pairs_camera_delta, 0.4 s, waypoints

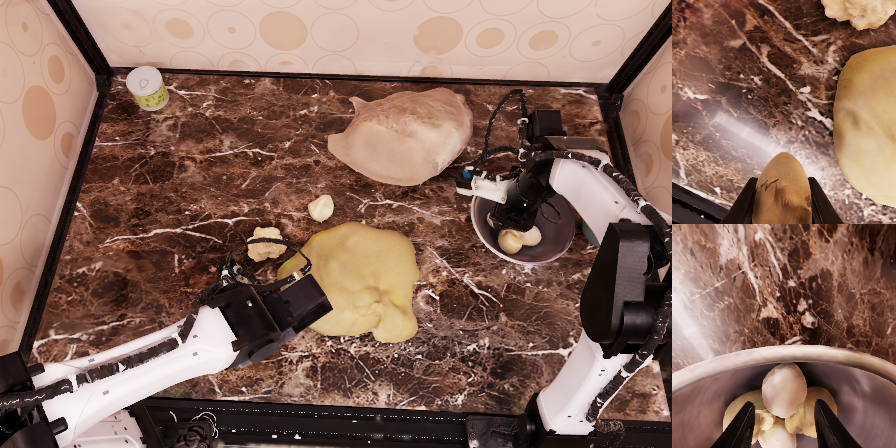R 312 -19 902, -4 30 95, 40 -87 29, 45. L -118 171 790, -11 17 98, 86 -47 18, 35. Camera 866, 0 -42 -91

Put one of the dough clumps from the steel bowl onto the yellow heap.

R: position x=+0 y=+8 z=+28 rotation rx=+0.9 ry=+1.0 rz=+0.0 grip=+1 | L: position x=-4 y=+5 z=-7 rotation rx=-1.0 ry=-1.3 rz=+0.6 grip=-2
